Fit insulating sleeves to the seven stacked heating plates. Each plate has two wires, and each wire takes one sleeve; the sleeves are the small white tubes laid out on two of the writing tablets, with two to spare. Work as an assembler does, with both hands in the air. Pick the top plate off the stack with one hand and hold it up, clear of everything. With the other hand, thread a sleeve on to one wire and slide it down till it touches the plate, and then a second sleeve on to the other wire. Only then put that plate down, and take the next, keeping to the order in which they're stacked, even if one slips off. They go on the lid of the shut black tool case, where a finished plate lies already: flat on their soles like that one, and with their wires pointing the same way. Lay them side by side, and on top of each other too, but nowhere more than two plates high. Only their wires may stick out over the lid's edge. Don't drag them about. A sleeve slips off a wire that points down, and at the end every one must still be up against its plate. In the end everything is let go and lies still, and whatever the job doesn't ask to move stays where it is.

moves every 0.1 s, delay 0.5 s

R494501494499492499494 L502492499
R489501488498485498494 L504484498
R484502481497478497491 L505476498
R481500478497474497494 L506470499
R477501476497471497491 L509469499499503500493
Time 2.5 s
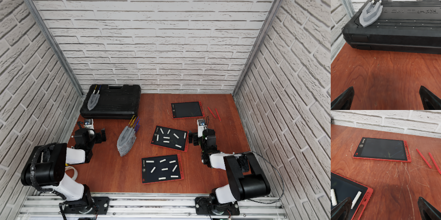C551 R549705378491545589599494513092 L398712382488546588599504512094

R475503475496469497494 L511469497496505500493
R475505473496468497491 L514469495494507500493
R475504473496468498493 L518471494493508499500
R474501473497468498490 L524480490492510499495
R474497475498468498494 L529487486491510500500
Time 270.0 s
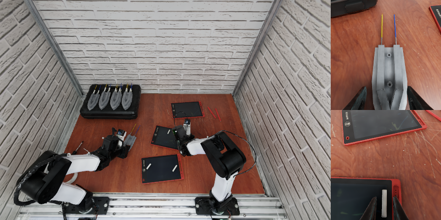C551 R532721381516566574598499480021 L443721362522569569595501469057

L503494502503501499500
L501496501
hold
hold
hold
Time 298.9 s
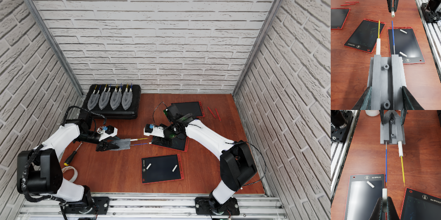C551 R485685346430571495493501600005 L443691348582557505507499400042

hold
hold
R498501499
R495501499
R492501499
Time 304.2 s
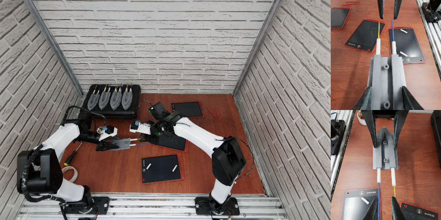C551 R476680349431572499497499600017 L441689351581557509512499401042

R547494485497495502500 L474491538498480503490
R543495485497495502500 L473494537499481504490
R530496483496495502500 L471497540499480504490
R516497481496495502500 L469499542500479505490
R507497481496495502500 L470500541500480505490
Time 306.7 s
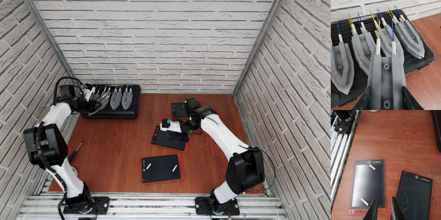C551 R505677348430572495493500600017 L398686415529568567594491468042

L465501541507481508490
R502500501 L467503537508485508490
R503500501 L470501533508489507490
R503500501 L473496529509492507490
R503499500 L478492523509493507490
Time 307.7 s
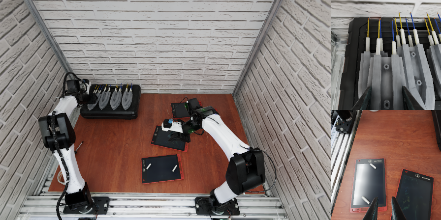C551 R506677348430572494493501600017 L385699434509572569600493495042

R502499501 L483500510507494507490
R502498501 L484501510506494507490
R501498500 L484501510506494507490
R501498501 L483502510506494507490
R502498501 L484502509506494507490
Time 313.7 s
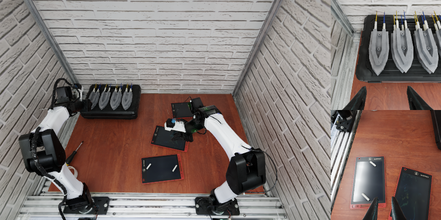C551 R509677348430571495493500600017 L387684407500569573600499501057

L502484489504501500500
L502484493504501501500
L502484495504501500500
L501485496504501500500
L501486496504501500500
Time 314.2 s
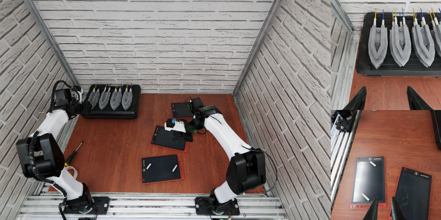C551 R509677348430571495493500600017 L387683403500569573600499501057

L501486496504501500500
L502486497504501500500
L501486498504501501500
L501491500
L500498500
L500502501
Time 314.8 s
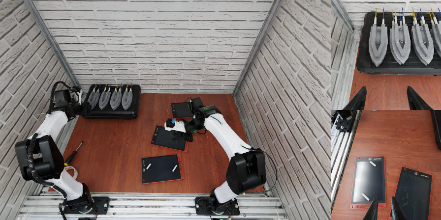C551 R509677348430571495493500600017 L387682402500568573600499501057

L500503500
hold
hold
hold
hold
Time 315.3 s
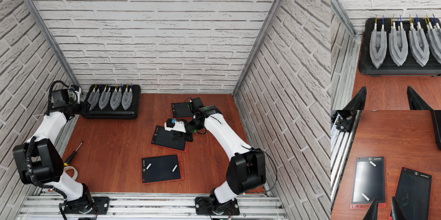C551 R509677348430571495493500600017 L388678401500565576600500500057

hold
hold
hold
hold
hold
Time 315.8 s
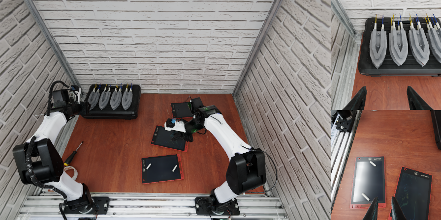C551 R509677348430571495493500600017 L388678401500565576600500500057

hold
hold
hold
hold
hold
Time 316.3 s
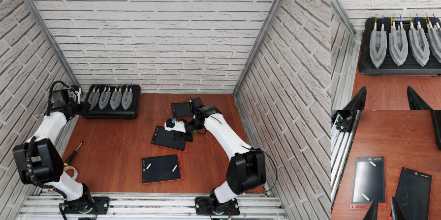C551 R509677348430571495493500600017 L388678401500565576600500500057

done
